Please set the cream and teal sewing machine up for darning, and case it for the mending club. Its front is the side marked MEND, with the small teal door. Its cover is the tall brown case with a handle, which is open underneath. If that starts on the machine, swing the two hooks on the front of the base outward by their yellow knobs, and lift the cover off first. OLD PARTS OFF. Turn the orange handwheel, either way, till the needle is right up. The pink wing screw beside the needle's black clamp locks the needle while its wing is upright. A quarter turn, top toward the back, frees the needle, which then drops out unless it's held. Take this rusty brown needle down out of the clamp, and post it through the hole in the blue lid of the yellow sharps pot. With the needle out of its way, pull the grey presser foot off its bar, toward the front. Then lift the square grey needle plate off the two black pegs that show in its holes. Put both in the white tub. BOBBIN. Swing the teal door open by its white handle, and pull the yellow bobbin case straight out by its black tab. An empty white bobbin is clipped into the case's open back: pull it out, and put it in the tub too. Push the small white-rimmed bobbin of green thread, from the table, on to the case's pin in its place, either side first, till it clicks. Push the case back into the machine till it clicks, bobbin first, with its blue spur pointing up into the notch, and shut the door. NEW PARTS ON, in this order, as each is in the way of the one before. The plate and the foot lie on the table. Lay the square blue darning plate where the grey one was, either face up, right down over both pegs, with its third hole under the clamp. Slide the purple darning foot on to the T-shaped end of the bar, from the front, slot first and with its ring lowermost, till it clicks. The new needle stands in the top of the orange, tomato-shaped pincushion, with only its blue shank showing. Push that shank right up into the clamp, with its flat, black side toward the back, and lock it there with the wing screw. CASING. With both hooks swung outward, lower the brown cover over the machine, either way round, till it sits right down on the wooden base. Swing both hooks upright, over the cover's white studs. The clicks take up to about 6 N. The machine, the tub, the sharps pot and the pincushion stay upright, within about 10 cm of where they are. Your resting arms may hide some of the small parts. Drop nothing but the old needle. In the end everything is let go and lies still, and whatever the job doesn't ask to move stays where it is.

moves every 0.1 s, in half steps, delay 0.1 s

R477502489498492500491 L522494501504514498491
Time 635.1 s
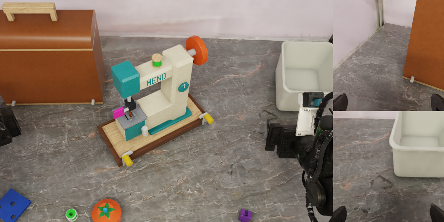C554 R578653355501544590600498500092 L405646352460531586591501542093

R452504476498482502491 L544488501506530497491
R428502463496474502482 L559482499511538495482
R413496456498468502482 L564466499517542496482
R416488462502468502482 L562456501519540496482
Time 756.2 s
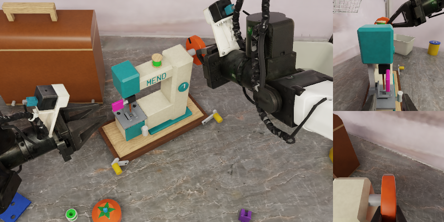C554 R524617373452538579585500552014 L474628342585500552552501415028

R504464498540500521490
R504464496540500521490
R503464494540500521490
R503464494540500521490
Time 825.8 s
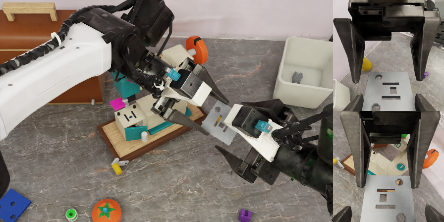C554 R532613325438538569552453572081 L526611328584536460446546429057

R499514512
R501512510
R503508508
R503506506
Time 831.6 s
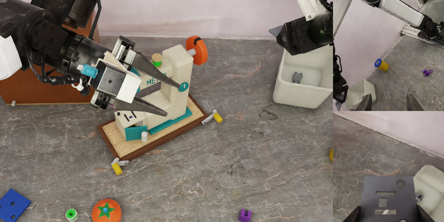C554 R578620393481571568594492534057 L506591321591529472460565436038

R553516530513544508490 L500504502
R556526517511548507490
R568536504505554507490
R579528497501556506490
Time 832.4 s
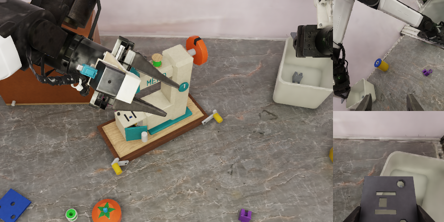C554 R591628395504570571600497497057 L506591321591529472459565436038

R549486494500534500490
R543480493500532500490
R537476494500528500490
R531480494500524500490
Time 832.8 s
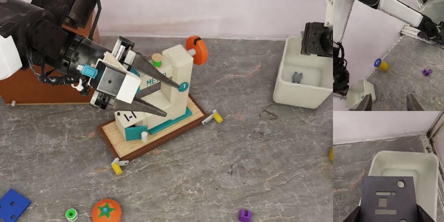C554 R596626395513570571599499484057 L506591321591529472459565436038

R525482495500520500490
R521482494500518500490
R519478496502516500490
R516478498502514500490
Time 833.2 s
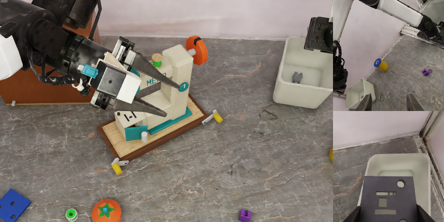C554 R598624394515569570598500478057 L506591321591529472459565436038

R514484498502512498490
R512488497500510498490
R512492497500508498490
R510492497500506496490
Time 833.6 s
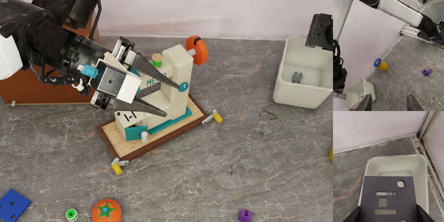C554 R598623395517569570597501476057 L506591321591529472459565436038

R510492497500506496490
R510492497500506496490
R508492497
R506492499
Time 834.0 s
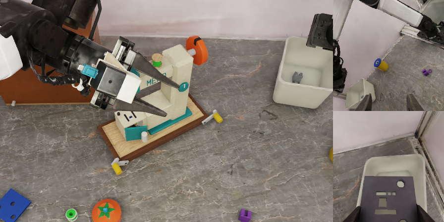C554 R599623394519569570597500474057 L506591321591529472459565436038

R502492498
R502494500
hold
hold
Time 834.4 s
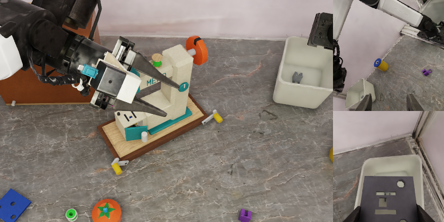C554 R600622394520569570596499473057 L506591321591529472459565436038

hold
R500526496487502505490
R503556494475506507490
R506586501467508510490
R507624505456510513490
R504616496461508509490
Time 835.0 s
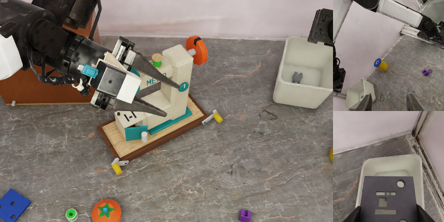C554 R600626396519575564596500470057 L506591321591529472459565436038

R506606497467508510490
R508590499471508509490
R513584514477506507490
R512598516477506507490
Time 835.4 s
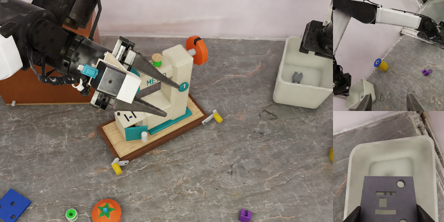C554 R601636399519582554594500467057 L506591321591529472459565436038

R511614507475504509490
R509618505473502509490
R509610507477500509490
R507600509481500508490
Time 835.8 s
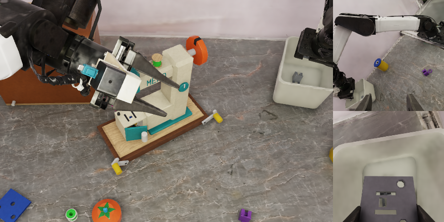C554 R603649402518587546594499465057 L506591321591529472459565436038

R502588502485500508490
R498580496487498507490
R495564491489498507490
R497552492491498505490
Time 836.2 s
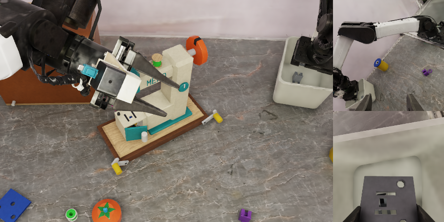C554 R604656403518588543593498465057 L506591321591529472459565436038

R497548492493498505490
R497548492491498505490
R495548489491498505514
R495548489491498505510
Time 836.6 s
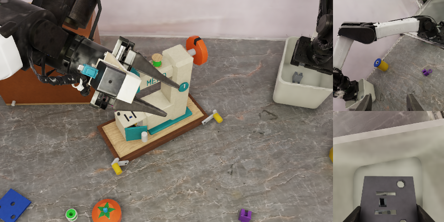C554 R604656404518588544594499465060 L506591321591529472459565436038

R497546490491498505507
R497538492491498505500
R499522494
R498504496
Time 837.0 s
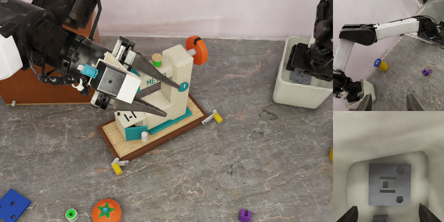C554 R604663403515590540594500465067 L506591321591529472459565436038

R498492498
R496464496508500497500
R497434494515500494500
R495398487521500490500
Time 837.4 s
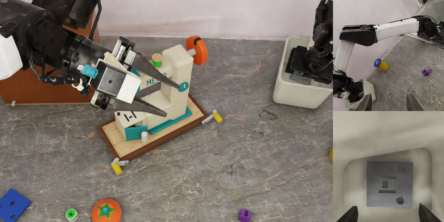C554 R603666399515592537594499465067 L506591321591529472459565436038

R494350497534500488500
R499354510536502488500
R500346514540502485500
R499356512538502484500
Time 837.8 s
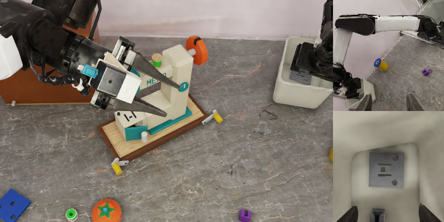C554 R603651398517586548594501465067 L506591321591529472459565436038

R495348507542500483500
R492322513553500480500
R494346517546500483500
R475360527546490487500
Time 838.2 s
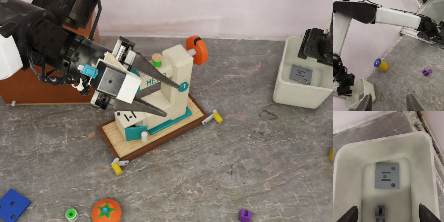C554 R603635398521577560594502465067 L506591321591529472459565436038

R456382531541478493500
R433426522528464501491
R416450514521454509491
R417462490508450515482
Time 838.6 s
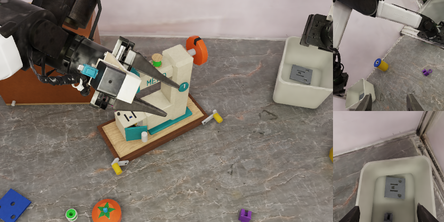C554 R597629400514571569597505476059 L506591321591529472459565436038

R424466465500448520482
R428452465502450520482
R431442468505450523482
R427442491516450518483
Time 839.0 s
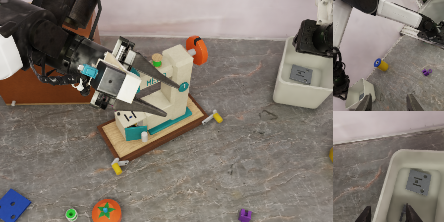C554 R587630397490573567599515498031 L506591321591529472459565436038

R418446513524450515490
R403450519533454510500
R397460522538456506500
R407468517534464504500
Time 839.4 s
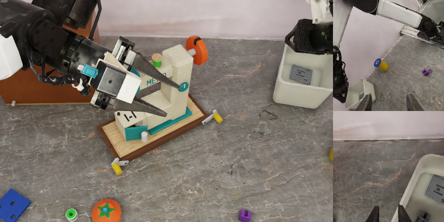C554 R576631398470567568595522520022 L506591321591529472459565436038

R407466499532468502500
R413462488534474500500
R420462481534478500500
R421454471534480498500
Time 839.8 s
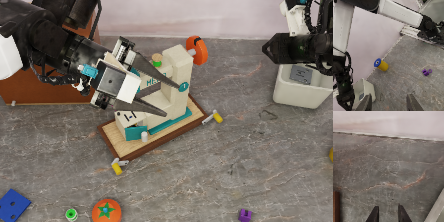C554 R564637393462564567592522532022 L506591321591529472459565436038

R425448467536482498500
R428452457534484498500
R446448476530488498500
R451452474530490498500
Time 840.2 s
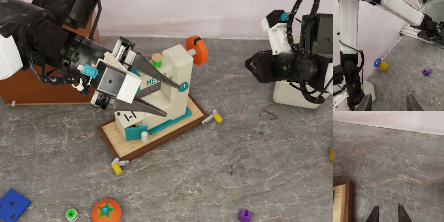C554 R555639386457561567590520539022 L506591321591529472459565436038

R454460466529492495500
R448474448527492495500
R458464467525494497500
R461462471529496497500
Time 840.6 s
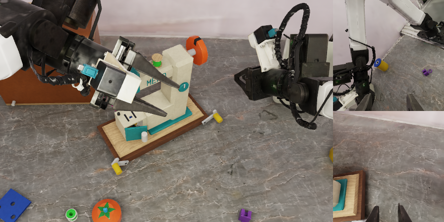C554 R548642376454559567588517545022 L506591321591529472459565436038

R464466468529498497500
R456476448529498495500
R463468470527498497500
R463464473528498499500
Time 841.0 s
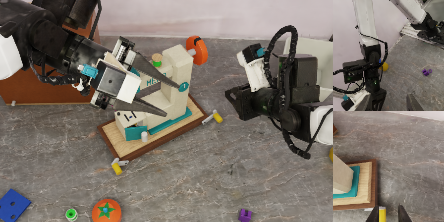C554 R542646367454558567586513549022 L506591321591529472459565436038

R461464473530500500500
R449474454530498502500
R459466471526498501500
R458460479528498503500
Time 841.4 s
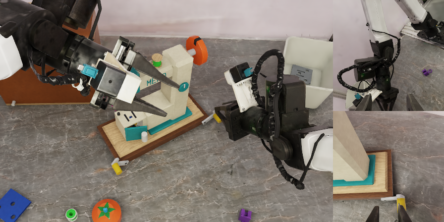C554 R536650358452555569585508552022 L506591321591529472459565436038

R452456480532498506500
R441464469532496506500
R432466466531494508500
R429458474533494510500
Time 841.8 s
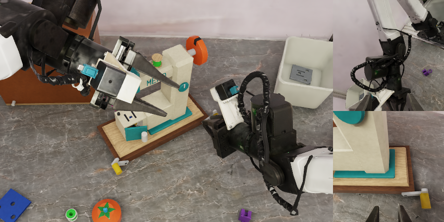C554 R528652351449552569582505557022 L506591321591529472459565436038

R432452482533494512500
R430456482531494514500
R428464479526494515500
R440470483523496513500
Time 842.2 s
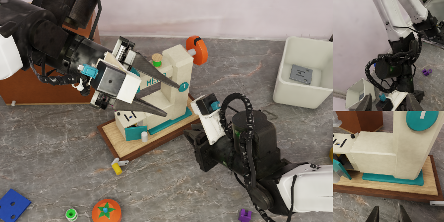C554 R515651344441543569576501565022 L506591321591529472459565436038

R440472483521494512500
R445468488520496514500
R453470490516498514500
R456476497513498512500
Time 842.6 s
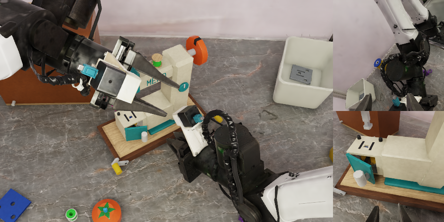C554 R508651340437539567573500568022 L506591321591529472459565436038

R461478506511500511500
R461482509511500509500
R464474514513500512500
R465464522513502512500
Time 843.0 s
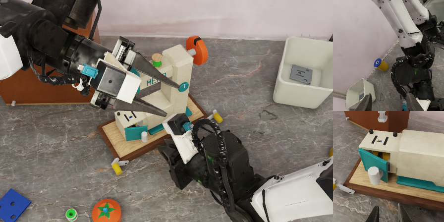C554 R504655339436540565571500570022 L506591321591529472459565436038

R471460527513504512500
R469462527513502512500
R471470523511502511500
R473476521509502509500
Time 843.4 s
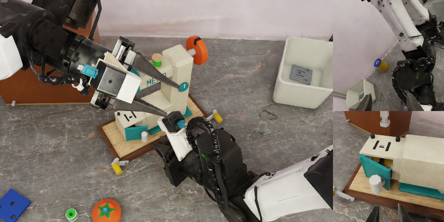C554 R502655341436539566572500570022 L506591321591529472459565436038

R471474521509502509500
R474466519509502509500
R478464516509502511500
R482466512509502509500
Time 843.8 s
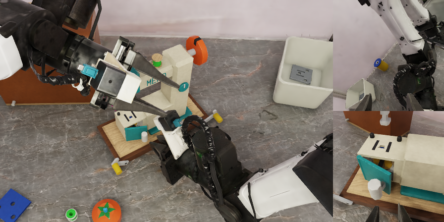C554 R500655342435539566571500570022 L506591321591529472459565436038

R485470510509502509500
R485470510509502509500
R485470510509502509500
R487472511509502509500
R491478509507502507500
